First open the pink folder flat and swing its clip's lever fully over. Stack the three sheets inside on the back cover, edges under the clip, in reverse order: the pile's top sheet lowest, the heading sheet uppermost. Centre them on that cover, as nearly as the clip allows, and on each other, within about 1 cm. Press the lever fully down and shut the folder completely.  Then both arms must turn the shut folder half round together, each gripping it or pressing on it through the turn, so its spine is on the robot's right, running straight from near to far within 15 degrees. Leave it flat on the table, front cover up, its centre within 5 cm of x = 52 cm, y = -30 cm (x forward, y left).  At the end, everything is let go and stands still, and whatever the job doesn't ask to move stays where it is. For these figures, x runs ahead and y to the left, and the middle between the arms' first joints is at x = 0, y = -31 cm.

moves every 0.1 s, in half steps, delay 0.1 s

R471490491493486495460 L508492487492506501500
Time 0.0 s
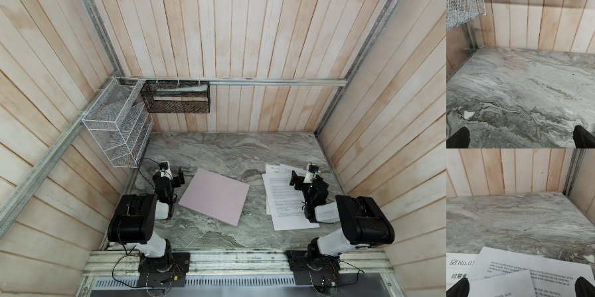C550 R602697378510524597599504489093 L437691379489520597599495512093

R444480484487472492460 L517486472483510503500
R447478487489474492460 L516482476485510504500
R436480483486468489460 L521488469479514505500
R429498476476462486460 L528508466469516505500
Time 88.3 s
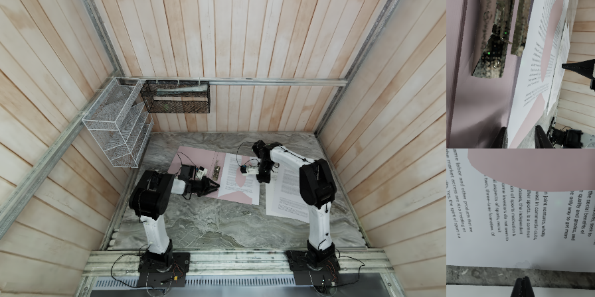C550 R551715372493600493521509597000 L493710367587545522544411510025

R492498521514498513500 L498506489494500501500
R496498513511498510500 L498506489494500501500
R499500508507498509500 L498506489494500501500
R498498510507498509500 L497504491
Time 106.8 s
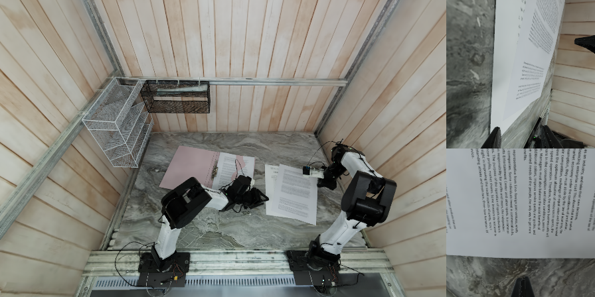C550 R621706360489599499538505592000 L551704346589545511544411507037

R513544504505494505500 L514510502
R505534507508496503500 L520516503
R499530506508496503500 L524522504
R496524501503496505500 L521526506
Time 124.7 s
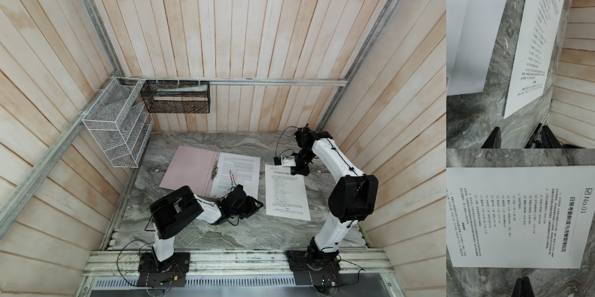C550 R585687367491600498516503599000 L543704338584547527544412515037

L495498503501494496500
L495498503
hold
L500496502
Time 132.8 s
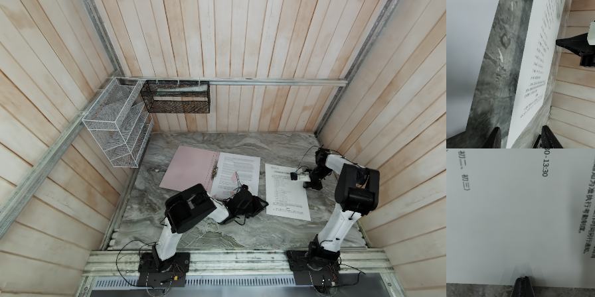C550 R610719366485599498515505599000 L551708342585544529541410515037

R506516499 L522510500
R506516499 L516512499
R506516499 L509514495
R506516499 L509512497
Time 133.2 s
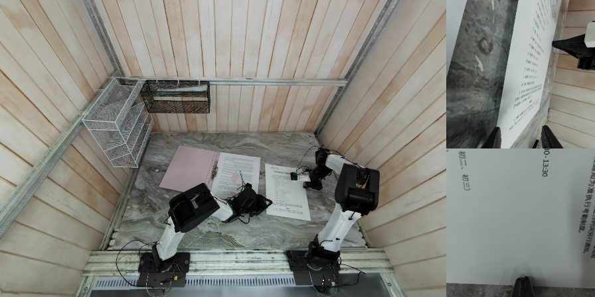C550 R610719366485599498515505599000 L556708343585543530541410514037

R506516499 L509512497
R506516499 L512512498
R506516499 L513510496
R506516499 L507512495
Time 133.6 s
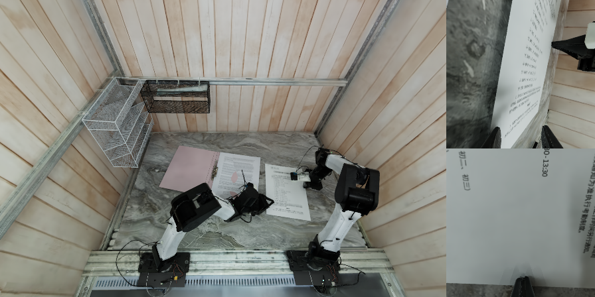C550 R610719366485599498515504599000 L558708344585543530541410515037

R506516499 L503512492
R506516499 L499512494
R506516499 L497512493
R506516499 L499510494
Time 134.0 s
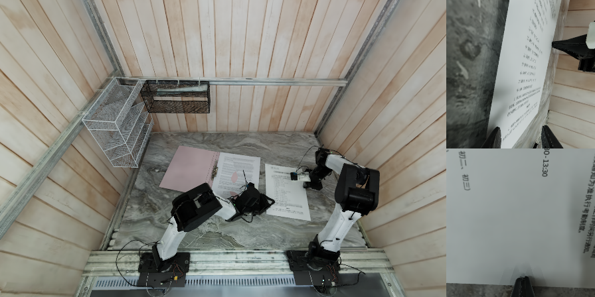C550 R610719366485599498515504599000 L559708344585544529541410515037

R506516499 L499510494
R506516499 L499510494
R506516499 L499508496
R506516499 L498506498
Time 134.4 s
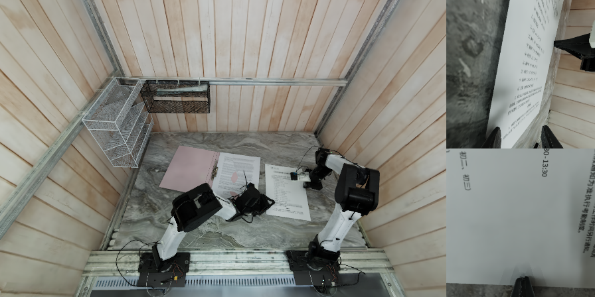C550 R610719366485599498515504599000 L559709344585545529542411515037

R506516499 L498504498
R506516499
R506516499
R506516499
R506516499 L485496495
R506516499 L471490491
R506496499 L458490487
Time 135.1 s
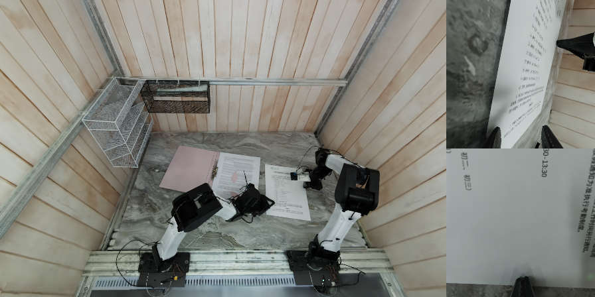C550 R610719366485599498515504599000 L558710343584546529543411516037

R506478499 L450488485
R506478499 L461488489
R508480501 L463490492
R510480502 L461490493
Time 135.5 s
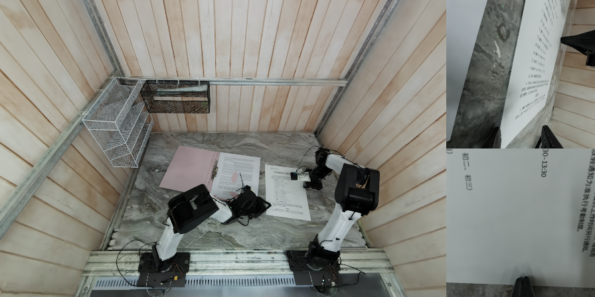C550 R610719366485599498515505599000 L554710340584547528544412517037

R510480502 L463488494
R510480502 L472488497
R508482501 L484488499
R508488501 L488490500
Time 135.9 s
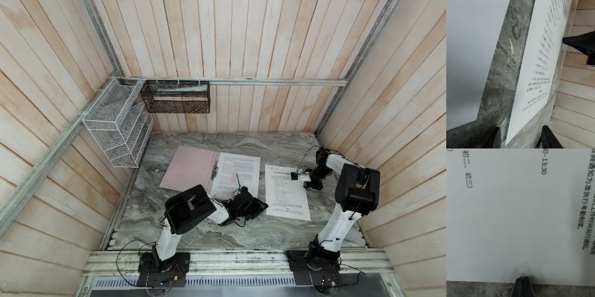C550 R611719366485599497515505599000 L550710340584547529544412517037

R506498501 L490492500
R504506501 L490494500
R504512501 L492496501
R504514501 L494496501
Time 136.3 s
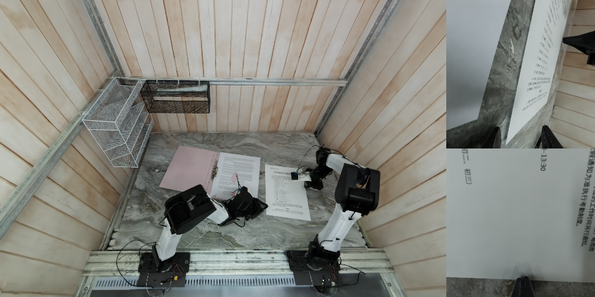C550 R611719367486599498514504599000 L550710339584546529543411517037

R502520498 L493498503
R501524496 L496500501
R501524496 L496500501
R501522496 L495500503
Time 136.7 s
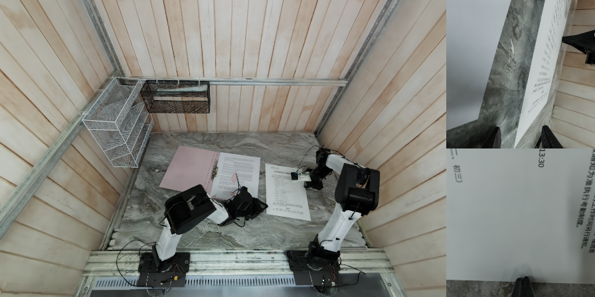C550 R611719367487599498514504599000 L550710339584546529543411517037

R501522496 L496500501
R501522496 L496500501
R501522496 L496500501
R499520494
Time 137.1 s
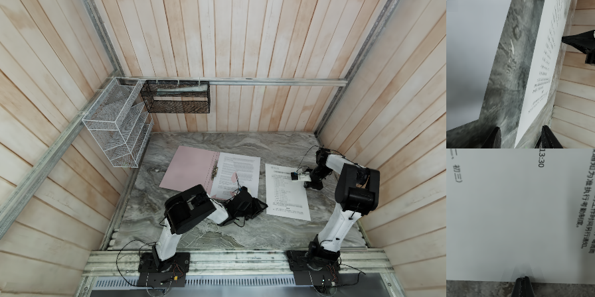C550 R611720367487599498514504599000 L550710340584546529543411516037

R499520494
R499522494
R499520494
R499522494
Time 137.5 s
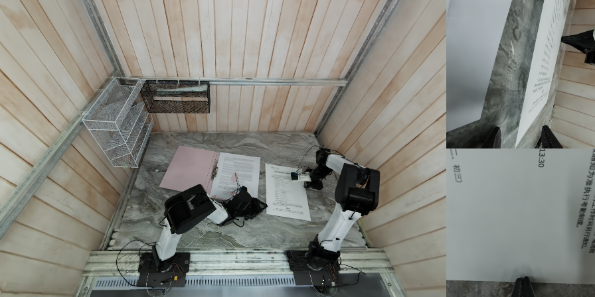C550 R611720367487599498514504599000 L549710340584546529543411516037

R499522494
R499520494
R499520494
R499522494
R499520494 L508500503
R499520494 L515500505
R499522494 L523500508
R499520494 L531500511
R499520494 L533498510
R499520494 L533498508
R499522494 L531500507
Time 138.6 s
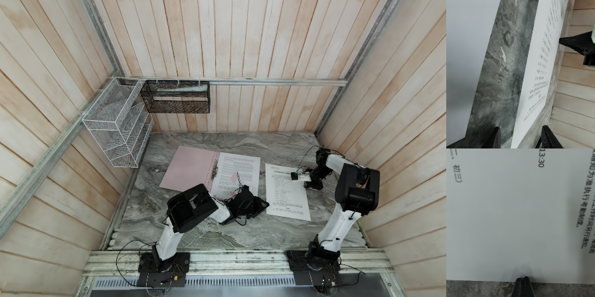C550 R611720367487599498514504599000 L552710341585545529542411515037

R499522494 L529500509
R499522494 L526502504
R499520494 L526500504
R499520494 L526500502
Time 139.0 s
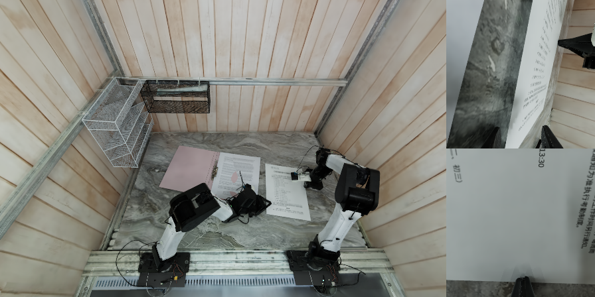C550 R611720367487599498514504599000 L555710343585545529542411515037

R499522494 L526498504
R501520494 L520498501
R499520494 L516498501
R499522494 L514498498
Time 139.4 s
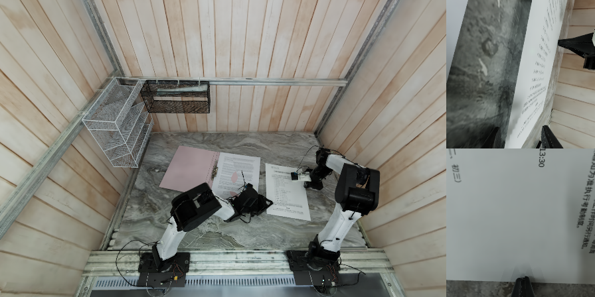C550 R611720367487599498514504599000 L557710343585545528543411515037

R499520494 L514498498
R499520494 L514498498
R499520494 L512498500
R499520494 L506500501
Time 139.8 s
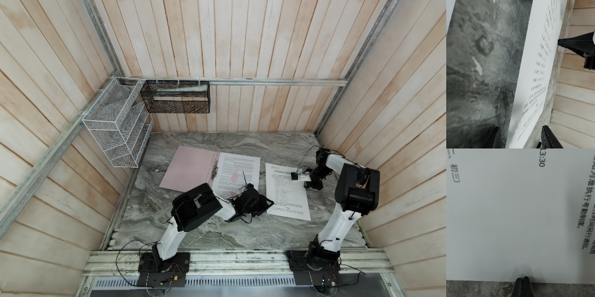C550 R611720367487599498515503599000 L558710343584546528543411515037

R499522494
R499522494
R499520494
R499520494
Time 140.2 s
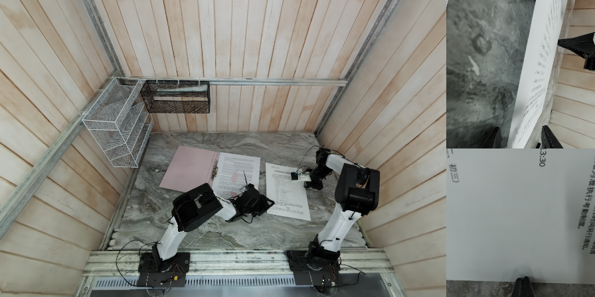C550 R611720367487599498515503599000 L558710343584546529543411516037

R499520494
R499520494
R499520494 L496488497510500489500
R499520494 L491478494518502479500
R499522494 L491476494525504470487
R499522494 L492476497528504464487
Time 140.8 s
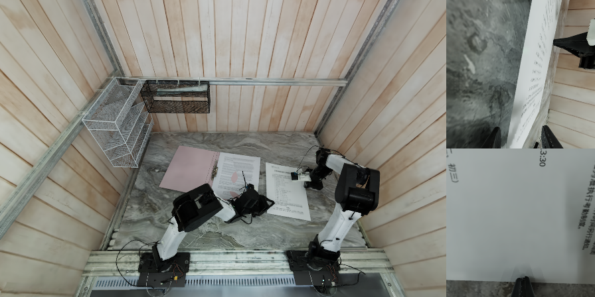C550 R611720367487599498515503599000 L558709343586541530539409514034

R499520494 L500470500527504462482
R499520494 L500460502525502460489
R499520494 L498466502519502469487
R499522494 L494474499514502480493
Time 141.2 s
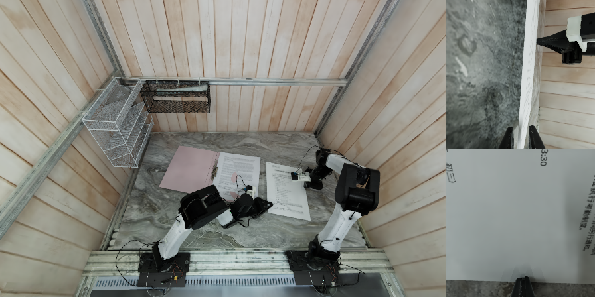C550 R611720367487599499515503599000 L558708342591525533525403504012

R499522494 L492482499508502489500
R499522494 L492488497505502493500
R499522494 L492488497505502495500
R499522494 L492490497505502495500
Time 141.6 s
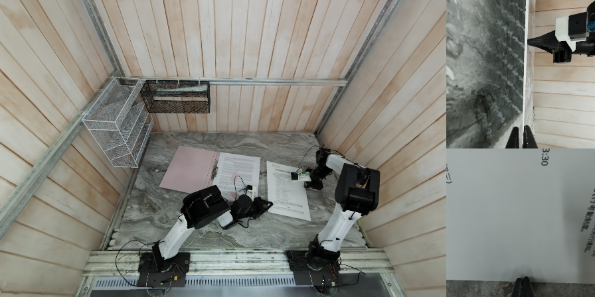C550 R611719367487599499515503599000 L558707342592520533520402502005

R499522494 L494490497505502495494
R499522494 L498490498505502497494
R499522494 L500494498
R499522494
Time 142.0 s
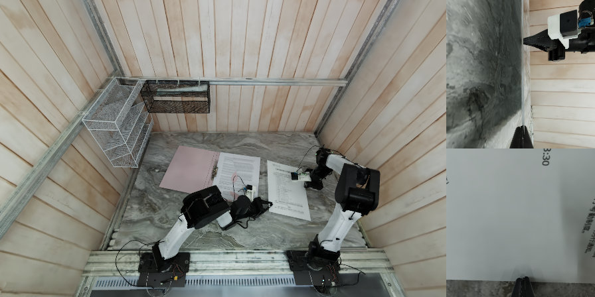C550 R611719367487599499515503599000 L557705342593517533518402498000

R499522494
R499516494
R499512494 L498502498
R499500494
R499488494 L498502498
R501442496 L498478498497500493500
R501398496 L498452500494500485500
R500354498 L500418500495500483500
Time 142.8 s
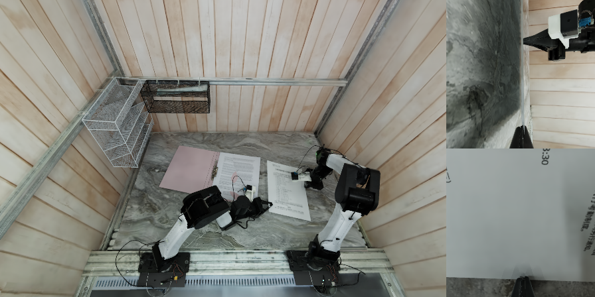C550 R612718367486599497515505599000 L557705341593516533517401499000

R499328496 L503386505497500481500
R495340483 L487384514503500484500
R490362472 L470402523504500488500
R488384463492500501500 L453436529
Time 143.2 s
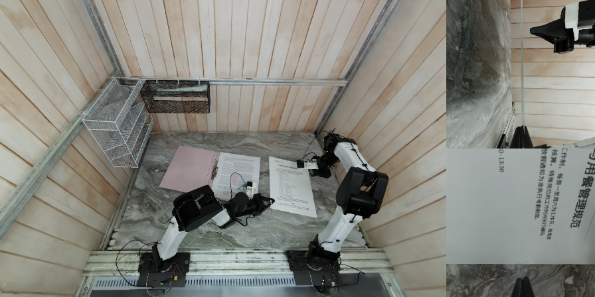C550 R613696371488599502514500599000 L556692341595508531508400501000

R490414466492502501500 L462466522
R462432473495508507500 L454474521499502504500
R435446479500516514500 L441476523
R421448487503520517500 L433478527
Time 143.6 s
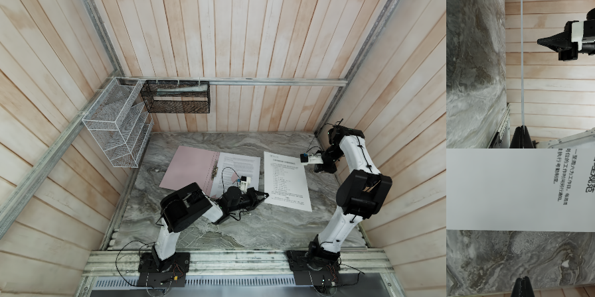C550 R612685369487599499516503599000 L548687345595508531508400502000

R401450496510522522500 L428478530504504499500
R395456497512526524500 L431480525506506499500
R395466499512528524500 L433484523506508499500
R394472504514528525500 L431480523511508498500
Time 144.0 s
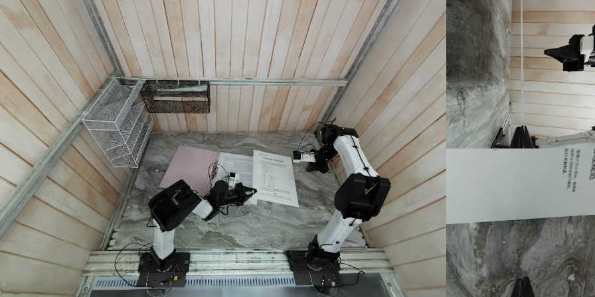C550 R599682368480598501524504597000 L535688351594511532509401506000

R395476511516530525500 L433480523511508498500
R398476513516530527500 L434482521512508498500
R398474517518530527500 L434482521513508496500
R395474521520530528500 L434486521515510496500
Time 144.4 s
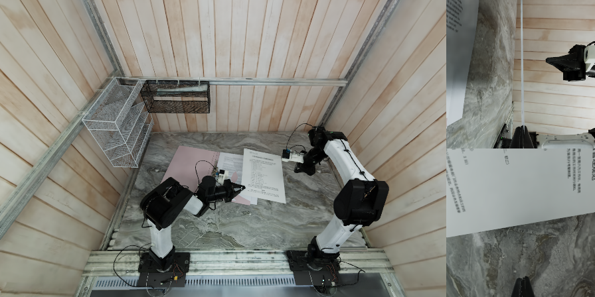C550 R585683367472596506534505594000 L522689356594512531510401508000

R395474521520530528500 L434486521515510496500
R395472521519530530500 L434490521514510498500
R397472523521530530500 L436498520512510498500
R403470524519528530500 L440504516512510500500
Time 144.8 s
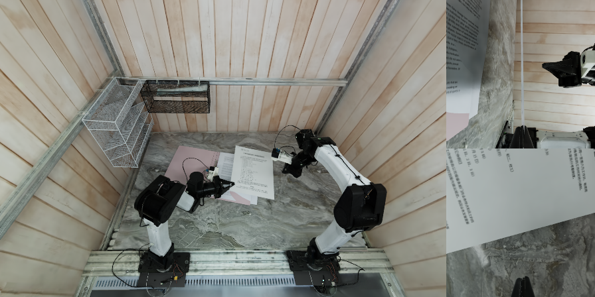C550 R571685368465593512544505589000 L510689361595510530508401506000

R425466524518522525500 L460506509510510500500
R435464526518520523500 L468512507508510501500
R441464523519518521500 L473512506506510501500
R440466516517516521500 L470510511508506501500
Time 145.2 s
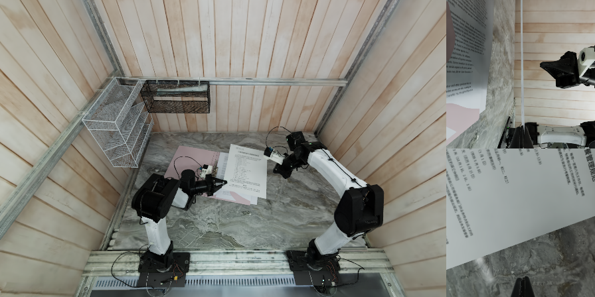C550 R561686369461590519553505585000 L502690363596508528507400504000

R445462515517514519500 L473508514508504501500
R455462517517512517500 L482506513508504501500
R461462516517510517500 L484506513506504501500
R465462516518508515500 L486506514506504503500
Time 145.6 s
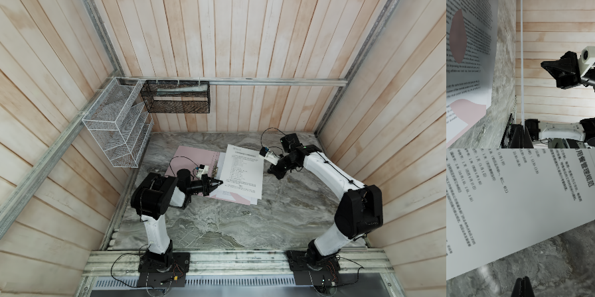C550 R555687370458588522557507582000 L498692363596508526507400504000

R465462514518508515500 L485504518506502503500
R463460514518508513500 L487504518506502503500
R465460512516506513500 L487506516
R473458514516504511500 L492508513
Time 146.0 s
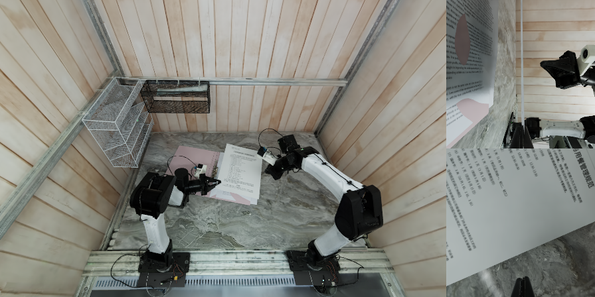C550 R551687370456587524559507580000 L495692364596508525507400502000

R482460513517504509500 L496508512
R486462512517504509500 L500506512
R486462512515502509500 L500506512
R484460510515502509500 L500506512
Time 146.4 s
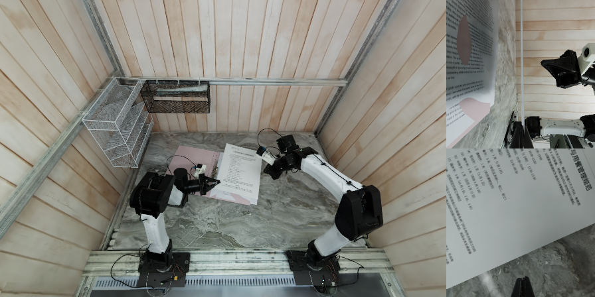C550 R550687371456586526561508579000 L494692364597507525507400501000

R484460510515500509500 L500506514
R486464510515500507500 L500504512
R490474509509500506500 L499504506
R495488505
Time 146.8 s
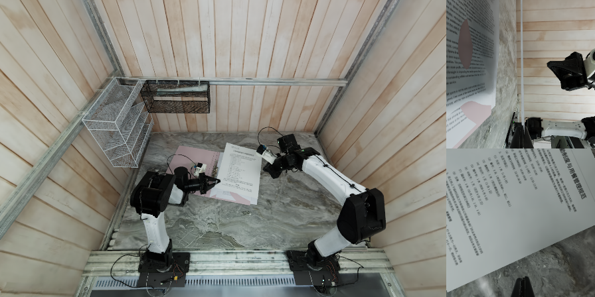C550 R549683371454583530561505579000 L495692366597508525508400501000

R497498504
hold
hold
hold
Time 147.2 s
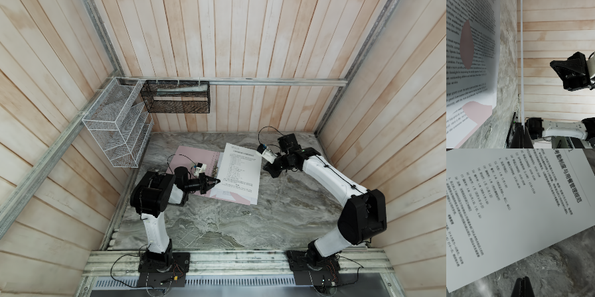C550 R549682372454583531561504579000 L495692366597508525508400501000

hold
hold
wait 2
R498504500
R500504500
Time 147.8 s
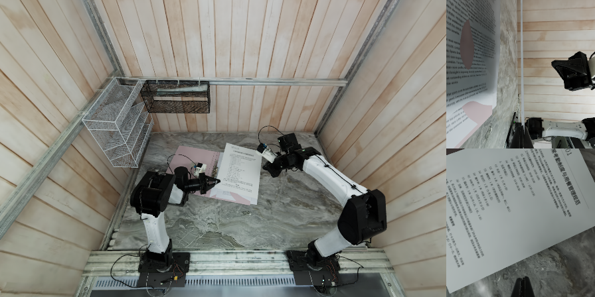C550 R548681372453582532561504579000 L495693366597508525508400501000

R500506500
R498506489500502500500 L497524495500502502500
R497504481500504498500 L493546491501504504500
R497504481 L496560489503504507500
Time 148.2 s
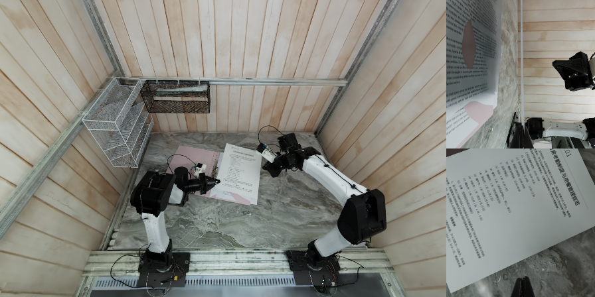C550 R548682372453582531561505579000 L494694366596509525509400502000

R501502482 L498556489507504509500
R508496491 L502538490512504512514
R509496493502504498500 L501526494512504514507
R509498493 L503524496506502523507
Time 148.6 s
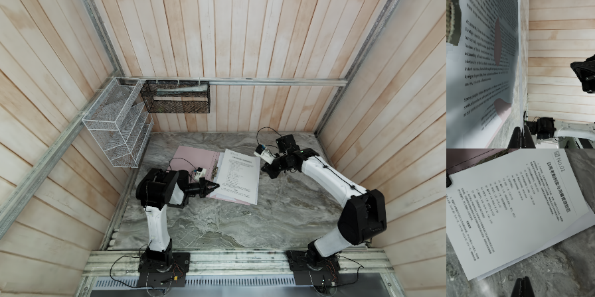C550 R547682371452582530561506579000 L494703365596514524514401501006

R509498493 L502522498501500531500
R509498495 L502514500494500534508
R507498497 L502512498490500537505
L501522492480498537508
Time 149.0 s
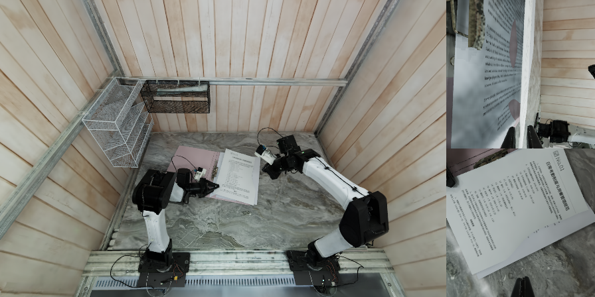C550 R547682370453582531562505579000 L493706366593525525526403501012

L500530488474498536506
L498524486477498527500
L498514486485500518500
L489502484491500517500
